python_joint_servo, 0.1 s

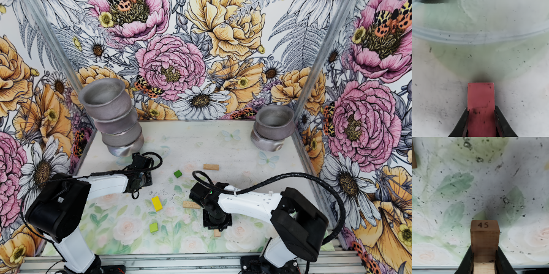R joints 51 87 48 -53 0 52, 143 -129 40, -3 -2 -100, -2 -100 3, 24. L joints -24 103 51 -9 -19 -28, 378 194 21, 55 12 -83, 16 -99 -3, 28. Camera -121 -67 862, 66 -4 -75, -6 -100 0
right.servo_j([0.884, 1.525, 0.844, -0.931, -0.009, 0.910])
right.gripper.move(0.024)
left.servo_j([-0.421, 1.806, 0.891, -0.158, -0.339, -0.488])
left.gripper.move(0.028)

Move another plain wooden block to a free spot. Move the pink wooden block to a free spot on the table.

right.servo_j([0.884, 1.571, 0.794, -0.805, -0.010, 0.875])
right.gripper.move(0.012)
left.servo_j([-0.413, 1.853, 0.869, -0.024, -0.338, -0.478])
left.gripper.move(0.012)
